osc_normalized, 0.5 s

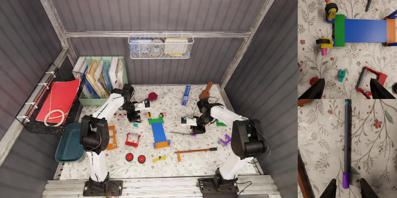R 300 -223 51, -4 29 -95, 98 -16 -9, 36. L 369 119 128, 0 -45 -89, -99 -12 6, 70. Camera -107 67 894, 63 -1 -78, -2 -100 0

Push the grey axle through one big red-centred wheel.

[-0.116, -0.278, -0.006, 0.175, -0.102, -0.111, 0.19, -0.157, -0.195, 0.324, 0.031, -0.106, 0.365, -0.57]
